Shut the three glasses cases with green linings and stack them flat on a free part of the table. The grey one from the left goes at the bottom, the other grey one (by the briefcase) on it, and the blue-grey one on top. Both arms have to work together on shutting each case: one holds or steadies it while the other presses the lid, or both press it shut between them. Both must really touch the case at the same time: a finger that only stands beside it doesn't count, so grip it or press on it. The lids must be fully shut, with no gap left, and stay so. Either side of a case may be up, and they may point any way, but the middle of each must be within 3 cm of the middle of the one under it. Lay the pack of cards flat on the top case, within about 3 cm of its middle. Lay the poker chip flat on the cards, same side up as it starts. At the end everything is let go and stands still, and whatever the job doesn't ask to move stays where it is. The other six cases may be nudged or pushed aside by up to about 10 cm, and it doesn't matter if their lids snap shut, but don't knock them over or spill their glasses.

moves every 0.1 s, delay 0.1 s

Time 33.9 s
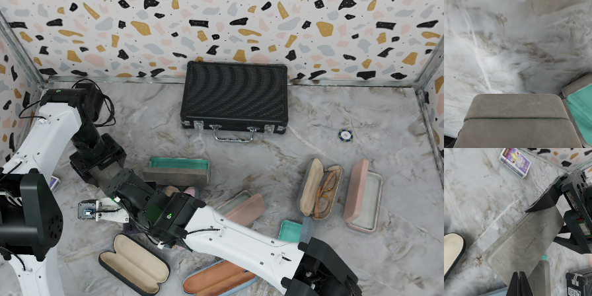C560 R445693332445571544503449586000 L430711354511598486575501566066

R499504501
R499503501 L500502501
R499503501 L500502501
R499503501 L500502501
R499503501 L500502501
R499503501
R499504501
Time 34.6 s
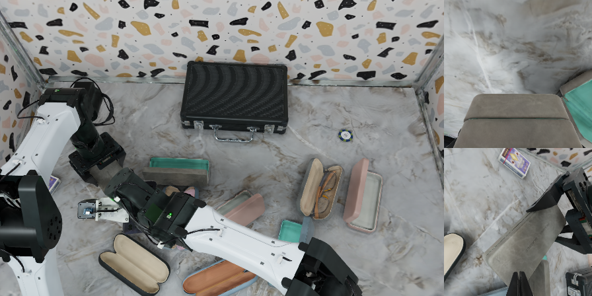C560 R444692332445571544504449586000 L430710354511598486575501566066

R500505500
R500506500
R500506500
R500506500
R500506500
R500505500
R500503500
hold
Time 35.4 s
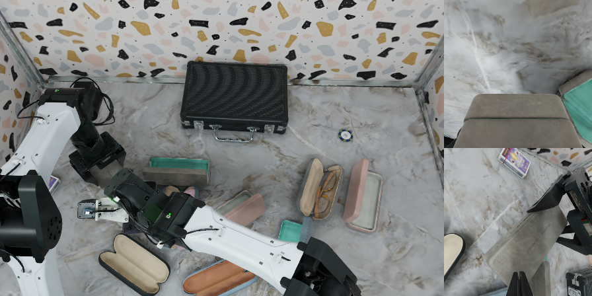C560 R444693332445571544503449586000 L430710355512598487575500566066

hold
hold
R500498502494506507500 L494497491500508500490
R500495505488512515500 L487493483500516500490
R507496510479520523500 L475482464500526501490
R515497513473526529500 L462468450502533501490
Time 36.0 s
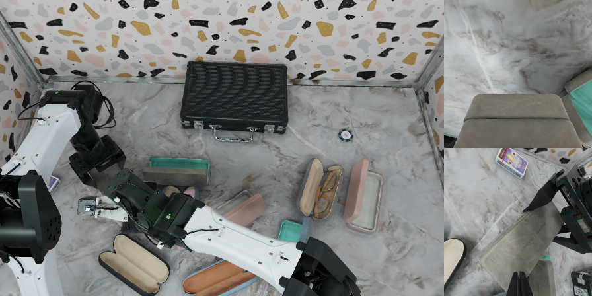C560 R444696332444570543515457589000 L428711351511598483582500557066

R524490520468531534500 L456462448505537502490
R526477524468534538500 L457464452506540503490
R523467524468535541500 L475489471505546504490
R521467522467534542500 L492511486502551504490
R521472520466532542500 L510532502500556504490
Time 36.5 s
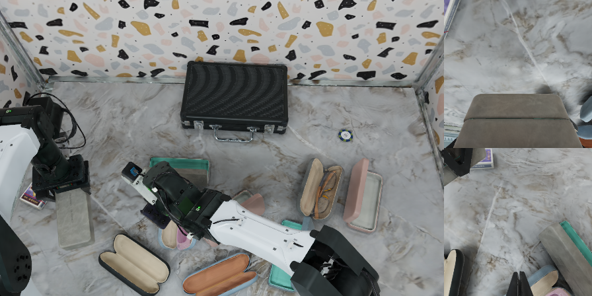C560 R458702340439567543561505579000 L415702336504599487599498515066

R524478520465531541500 L521542513500559503490
R524482518470526535500 L524548517500553503490
R523482517475522530500 L521554517500545503490
R514479511485514522500 L510551509499530503490
R508477505493508516500 L503546504499518503490
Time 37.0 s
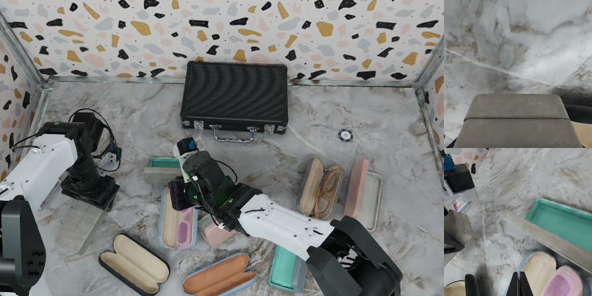C560 R470706348434561544575553540000 L426720337495599485588498453066

R502475501498503511500 L498536501499509502490
R500475499501500508500 L496529499499505502490
R500476499502499506500 L496520498499503502490
R500477500503499506500 L497514498499502502490
R500477500504499505500 L496510498498502502490
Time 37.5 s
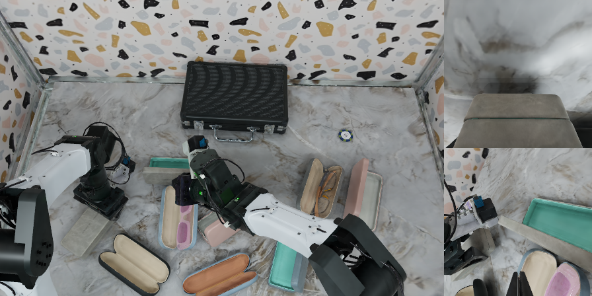C560 R470705348433560544574557536000 L426728337494599485586498449066

R501477500504499505500 L496508497498502502490
R501480500504499504500 L496508496498501502490
R501488500502499503500 L497507496498501502490
R501498501 L496507496497501502490
R502505500 L497505497498501502490
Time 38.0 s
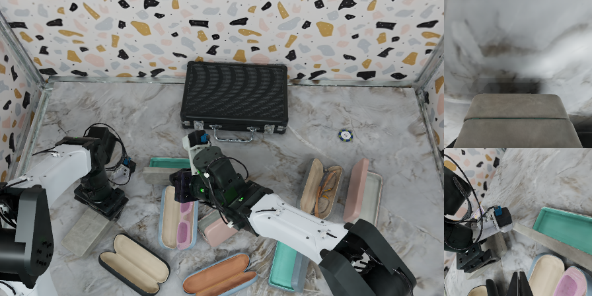C560 R470698348429554545570560539000 L426729337493599485585498448066

R501507499 L498504498
R500506499 L499501499
R500505500
R500505500
R500504500
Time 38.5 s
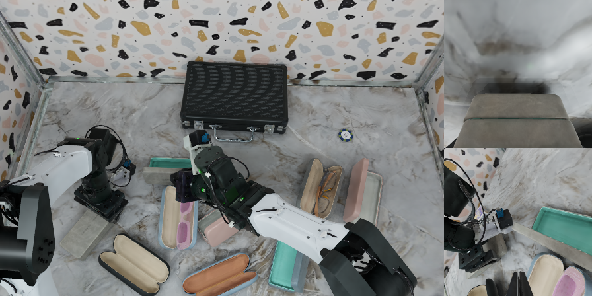C560 R470698348429554545570560539000 L425730336492598484585499448066

R500504500
R500504500
R500504500
R500504500 L500499498499500500519
R500504500 L500499497498500500519
R500504500 L500491493496500500517
R500504500 L501482489494499500500
R500503500 L502461491493500500500
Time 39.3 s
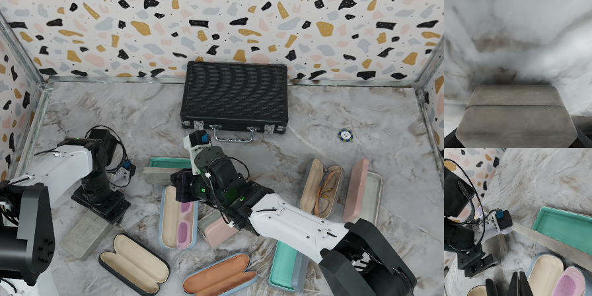C560 R470699348429554545570559539000 L425729335491598481585497448083

L503442496495500500500
L509430506499504494500
L516427509502509488500
L525440515505518477500
L533455520506526467500
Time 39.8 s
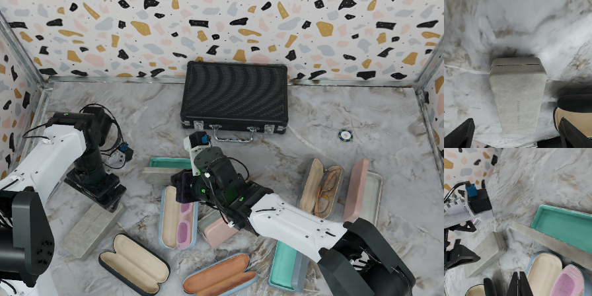C560 R470700348430555545571559538000 L428709341497598482581492442083

L537475523508532459508
L538489527510535455508
L538500530514536454500
L540501533519536453500
L542496538528534452500
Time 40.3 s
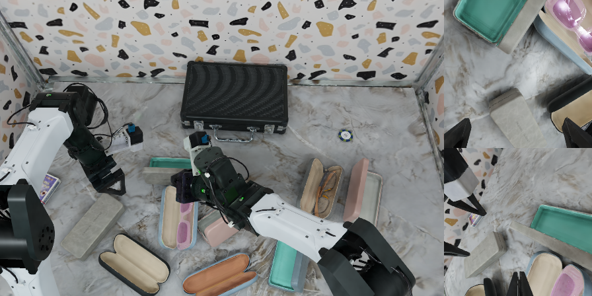C560 R470700348430555545571559538000 L439707350537591483542468415090

L541491542535532452500
L538492540537527455500
L534493538537523459500
L526494530529515468500
L519495523521510476500
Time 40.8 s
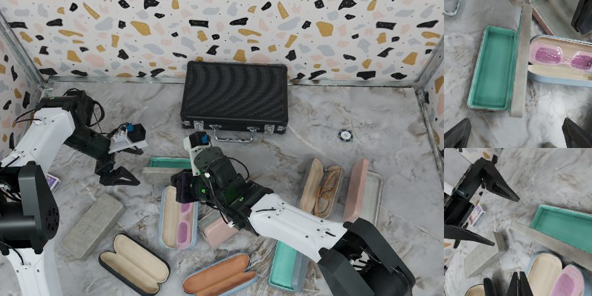C560 R470700348430555545571559539000 L451710360572569491499487401090

L512492516514505483500
L507491511509502488500
L504489509506500491500
L503489508504499493500
L503490507503499493500
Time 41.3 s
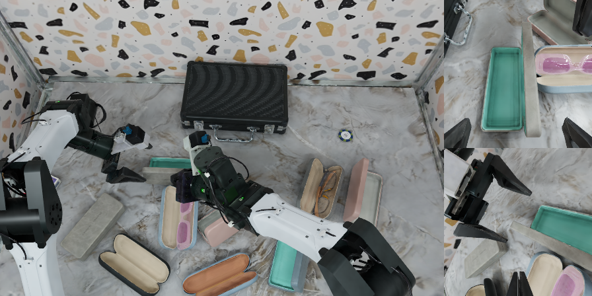C560 R470699348429555545571559539000 L453710362578562492493496400090

L503491507503499494500
L502492506502499495500
L501495504501499496500
L501498502
hold
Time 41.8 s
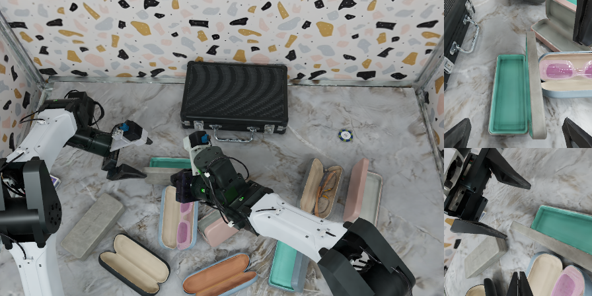C560 R470699348429555545571559539000 L454708364582557495494499400090

hold
hold
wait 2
R498502502501500501500 L502506504502500501500
R495504504502501502500 L503512509503499501500
R491514506502501502500 L507525512503500501500
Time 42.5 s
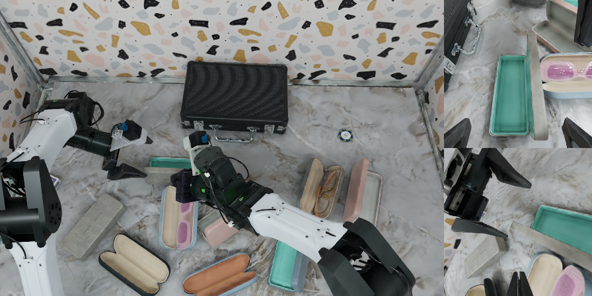C560 R470700348429555545571559539000 L454708365582557496495501400090

R489523508502501502500 L511537511
R488531508 L511546506
R488532508501501501500 L511548501
R490524506 L508541497498500500500
R491515505501501502500 L505533496498500500500
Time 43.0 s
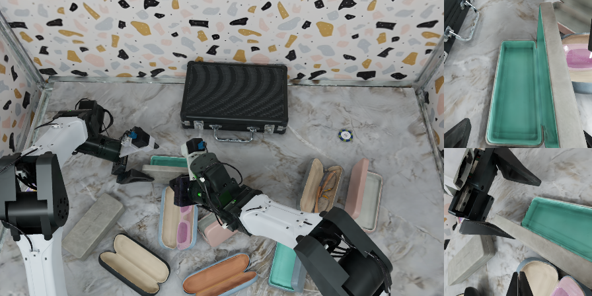C560 R467714350430557544572559538000 L456724367582558496494501400091

R493503504502501502500 L504521496
R494496503502501503500 L504513495498500500500
R495495502502501503500 L504507495
R496496501 L504505495
R497498501 L504505494497500500500
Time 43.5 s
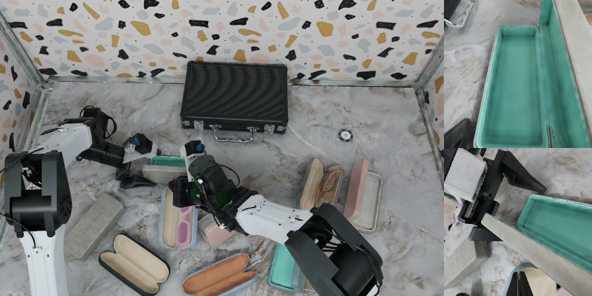C560 R466715351430556544571559538000 L456728368582558497495502400091

R497498500 L504505494496500500500
R498499501501500501500 L504505494496500500483
R499501501500500500500 L503504494497500500483
R500501506 L503503496498500500491
R500499512 L502503496498500501494
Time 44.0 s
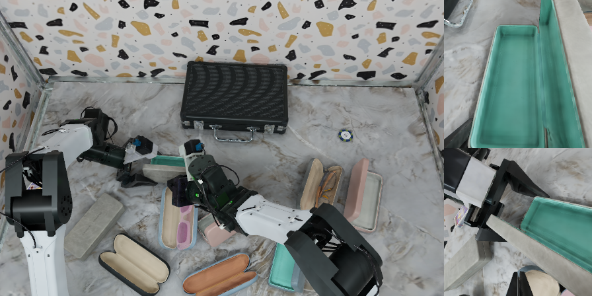C560 R465714352429554545570559539000 L457729367582557496495501400081

R501499519 L501503496498500501494
R502500522 L501503496498500502493
R506507525498499498500 L501503496
R507513525498499497500 L500503496498501502504
R508516525499499497500 L500503496498501503500
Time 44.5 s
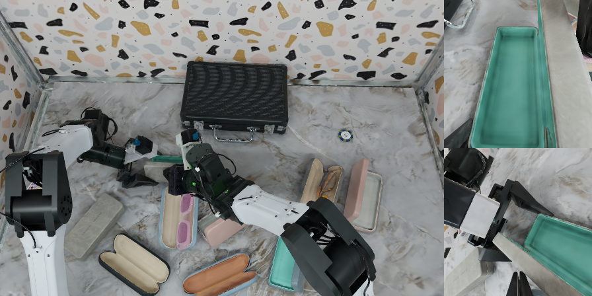C560 R464712360428552546569561540000 L457728367583556497496500400079

R507519524499499497500 L500503496499502503500
R507522521499499497500 L499503497499501503490
R508526523499501496500 L500502498499501502491
R511529518498501496500 L500502499498501502492
R509528513498501496500 L500501500498501502495
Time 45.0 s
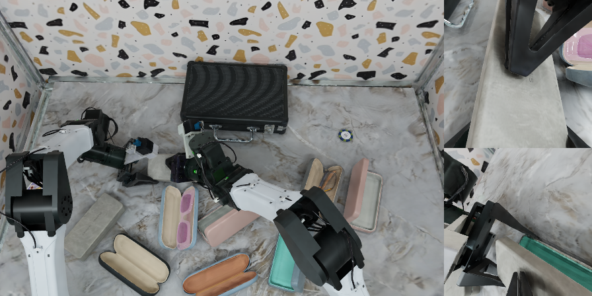C560 R464718369428552546569561539000 L457729366581558495495499400069

R506520506499500497500 L498499502
R504512503 L496497507
R505512500499499497500 L495497508502498498493
R506513500498499497500 L495497508502498498493
R509508497497499496500 L495497507502498498460
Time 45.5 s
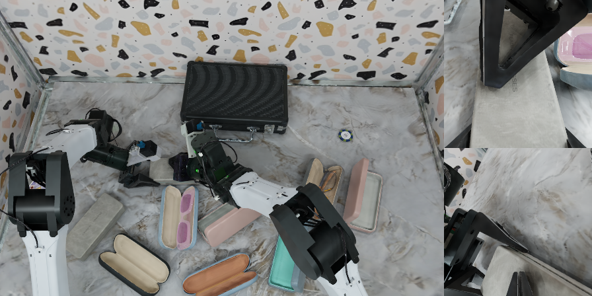C560 R465721371428552546569561539000 L458730365580559493493497400067

R512502494496499495500 L497497507502499498460
R519485489495499494500 L498497506502499498460
R526467485495499494500 L498497506
R531446483496499495500 L498492502500499498490
R529426486500499499500 L499488499499499499490
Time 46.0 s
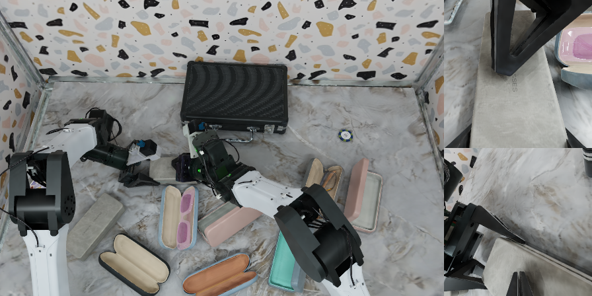C560 R469716368431557544572559536000 L458730365581559492493497400067

R522431490 L499470498498499499490
R517450491502498501500 L501453497
R513480491 L502442501501500499490
R510497492497498497500 L502434504504500499490
R509500492497498497500 L502441504506500499490
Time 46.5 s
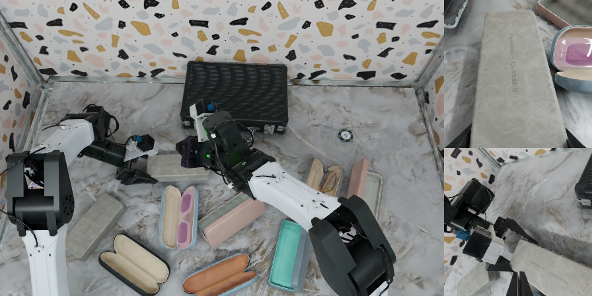C560 R472697367429553547570560538000 L457723366581558491494493400067

R508499493498498498500 L502452503506500499490
R507496495 L503465499504500499490
R507496495 L503473499503500499490
R507495495 L503474499504500499490
R505494496 L503474500504500499490
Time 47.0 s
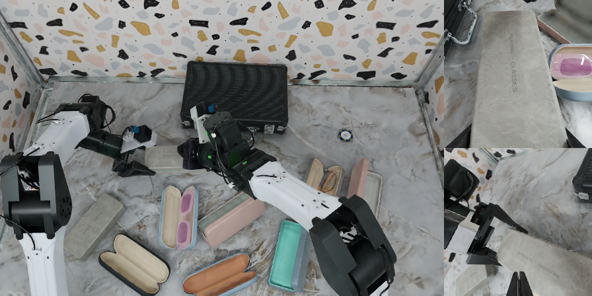C560 R474698366430555545571559538000 L457717367581558492494495400067

R503494498 L503474500504500499490
R500497499 L502474500504500499490
L502476500505500499490
R500503500 L502481501504500499490
R500503500 L502489501
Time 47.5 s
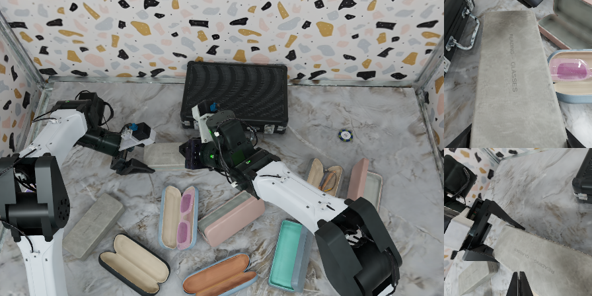C560 R474696366429555545570559539000 L457711367581559495494499400067

R500502500 L503499500
L502503499
L501503500
L501504500
L501503500
L501504500
L501504500
L501504500
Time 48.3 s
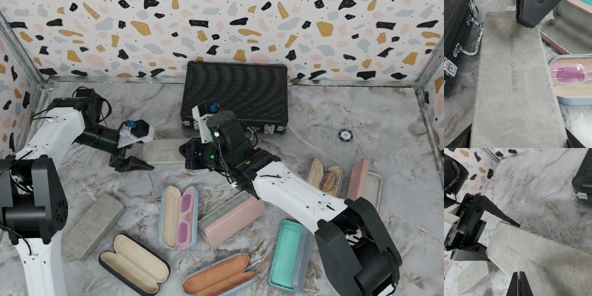C560 R474696365429555545570559539000 L457710367581558495494499400067

L501504500
L500504500
L500504500
R510505492499497495500 L500505500
R520510484499494490500 L500504500
R541509470497490486500 L500504500
R556502460497486484500 L500503500
